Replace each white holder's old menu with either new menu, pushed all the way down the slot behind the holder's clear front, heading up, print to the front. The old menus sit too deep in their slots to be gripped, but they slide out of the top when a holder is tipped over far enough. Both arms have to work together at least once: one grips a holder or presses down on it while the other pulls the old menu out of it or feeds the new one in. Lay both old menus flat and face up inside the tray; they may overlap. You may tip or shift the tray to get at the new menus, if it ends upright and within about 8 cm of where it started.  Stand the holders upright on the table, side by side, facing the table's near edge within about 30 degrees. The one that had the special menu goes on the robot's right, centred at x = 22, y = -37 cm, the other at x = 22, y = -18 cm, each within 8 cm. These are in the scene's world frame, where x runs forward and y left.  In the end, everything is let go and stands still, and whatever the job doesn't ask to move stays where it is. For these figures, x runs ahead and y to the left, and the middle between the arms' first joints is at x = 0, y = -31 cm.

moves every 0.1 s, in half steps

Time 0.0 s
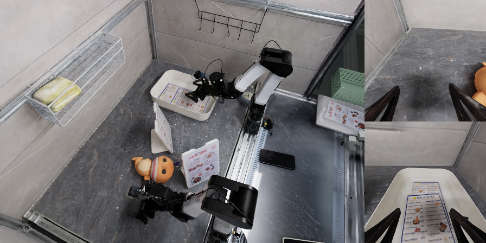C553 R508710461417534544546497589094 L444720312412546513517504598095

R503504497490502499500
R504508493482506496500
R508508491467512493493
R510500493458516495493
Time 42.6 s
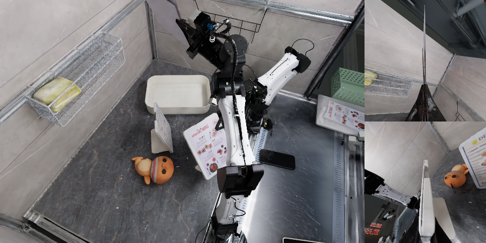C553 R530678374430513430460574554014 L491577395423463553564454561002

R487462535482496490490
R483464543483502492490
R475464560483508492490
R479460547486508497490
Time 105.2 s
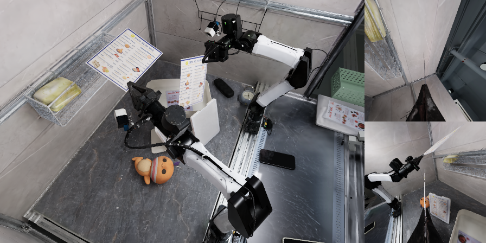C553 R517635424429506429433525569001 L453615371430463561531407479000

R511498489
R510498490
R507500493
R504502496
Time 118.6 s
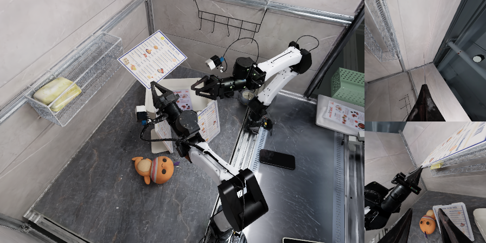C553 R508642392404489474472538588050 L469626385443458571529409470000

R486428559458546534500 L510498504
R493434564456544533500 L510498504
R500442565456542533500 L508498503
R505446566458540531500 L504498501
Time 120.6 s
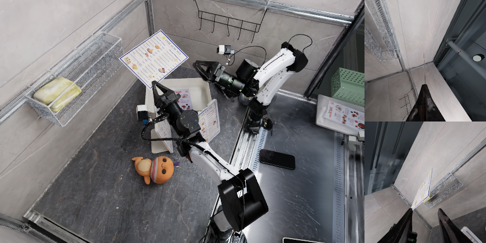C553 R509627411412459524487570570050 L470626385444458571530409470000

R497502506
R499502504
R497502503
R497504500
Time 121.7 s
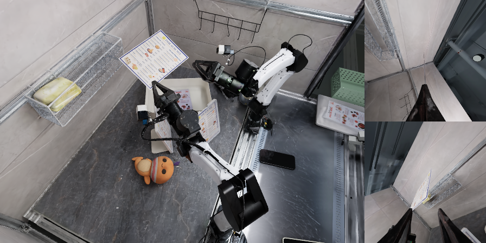C553 R508628412412459526487571569050 L470626385444458571530409470000

R489496500473488507500
R486492503462482510500
R484488504455480514500
R483482503452478514500
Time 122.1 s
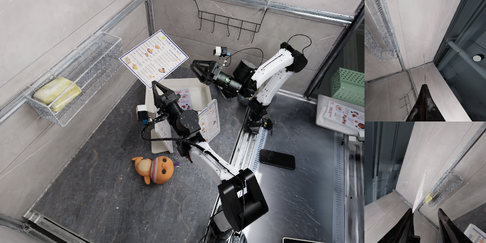C553 R506629413412461527482580557050 L470626385444458571530409470000

R482480499452476517495
R483478497452474517495
R473474499460478514489
R463468500472480511492
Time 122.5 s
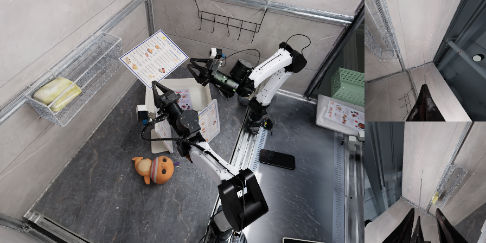C553 R503628414413461529473589537040 L470626385444458571530409470000

R470470499483486509495
R472474494492488506489
R473476493494488503489
R472474497497490503495
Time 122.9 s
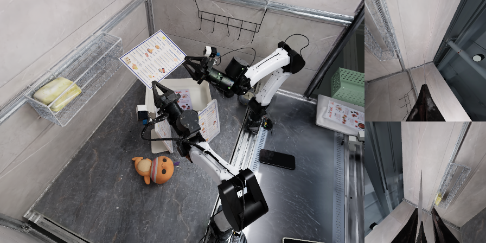C553 R498626415413461530470590531027 L470626385444458571530409470000

R475474497499492501500
R482478493500492503500
R483480492501492501494
R482480493500492503494
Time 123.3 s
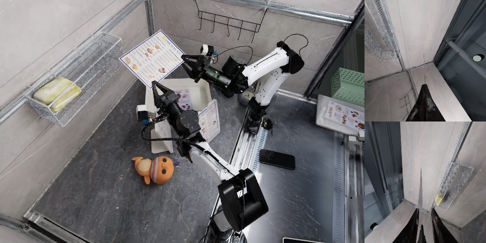C553 R496625416413461529470590531023 L470626385444458571530409470000

R482476496500494503500
R482476496500494503500
R486478494500494503479
R490480493500492503479
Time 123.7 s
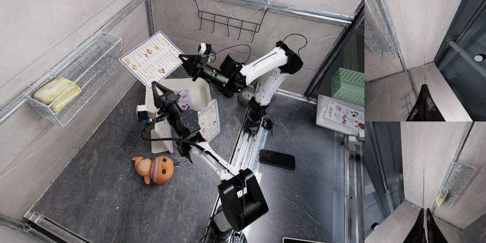C553 R494623416413460528469590531004 L469627385443459571529409471000

R493486493500494500494 L504496499
R493492496 L504494499
R493492496 L504494499
R493492496 L504494499
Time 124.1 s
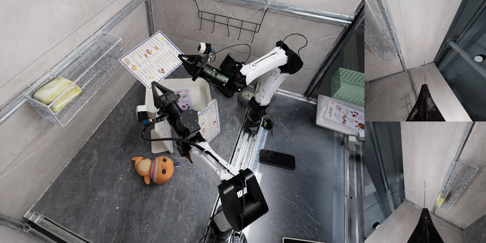C553 R494622415413460528469590530001 L469627385443459571529409471000

R493492496 L504494499
R496496496 L506496500
L506496503
L506498503
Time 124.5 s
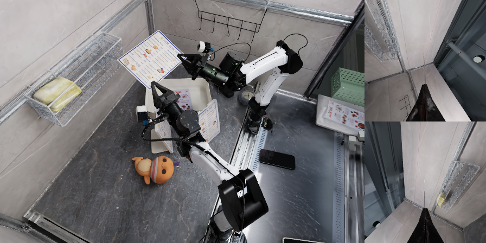C553 R493621415412460527469590531000 L469626385442459570529409470000

L506498503
L506498503
L506500503
L506500503
L506500503
L506500503
L506500503
L506500503
L504500504
L504500504
L504500504
L504500504
L504500504
L504500504
L504500504
L504500504
L504500504
L503500503
L503500503
L503500503
L503500503
L503500503500502500530
L503500503500502500530
L493504499500496497519
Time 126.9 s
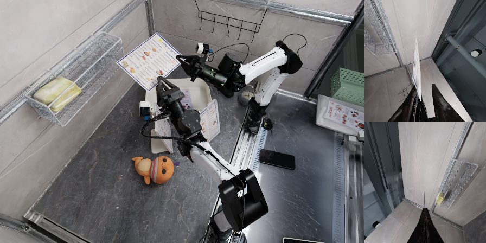C553 R492623415411462526470591530000 L474625387451456575531410468029

R510488504 L466510483501482490500
R510488504 L462510482501480490500
R510488504 L465510482501480490500
R510488504 L479520468501482490507
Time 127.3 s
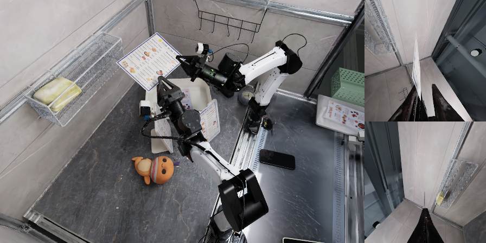C553 R492623415411462526470591529001 L474625387451456575530410468031

R508488503 L493530453501482490507
R517470508 L507534448496488501509
R523454514 L512522448493492513506
R527430507506498508500 L510512462489496523505
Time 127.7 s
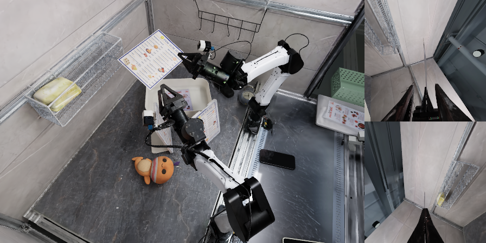C553 R494619416412461526469590530001 L476630381449458575532410471042

R527414498511498514500 L503512475485498527500
R521416487517496514500 L501514484482500530500
R515426467527492513500 L501522490478502531500
R517430449533488513500 L503526489475502531500
